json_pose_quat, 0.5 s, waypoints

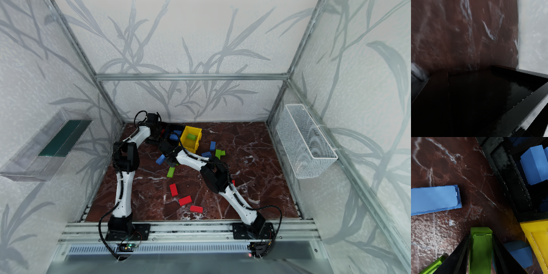R 406 126 22, 48 19 -86, 70 -67 24, 33. L 608 267 27, 51 7 -86, 84 -23 49, 42. Camera -119 -69 881, 63 -1 -77, -1 -100 0
{"right": {"position": [0.406, 0.126, 0.022], "rotation": [0.017, 0.874, 0.408, 0.265], "gripper": 0.033}, "left": {"position": [0.608, 0.267, 0.027], "rotation": [0.139, 0.749, 0.605, 0.230], "gripper": 0.042}}

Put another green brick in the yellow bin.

{"right": {"position": [0.425, 0.116, 0.134], "rotation": [0.002, 0.834, 0.440, 0.335], "gripper": 0.009}, "left": {"position": [0.602, 0.273, 0.137], "rotation": [0.173, 0.749, 0.573, 0.283]}}
